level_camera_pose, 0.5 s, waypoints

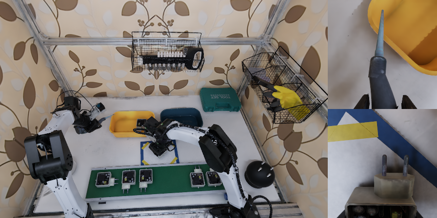R -9 839 436, -11 99 11, 71 0 70, 59. L -347 761 544, 29 85 43, 71 11 -69, 37. Camera 867, 1 76 65, 100 -2 0
R498710359489599511571500570059 L413690386529585543571511431037

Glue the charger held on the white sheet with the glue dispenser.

R503685354492599514587500550018 L398702410520581556594501465000
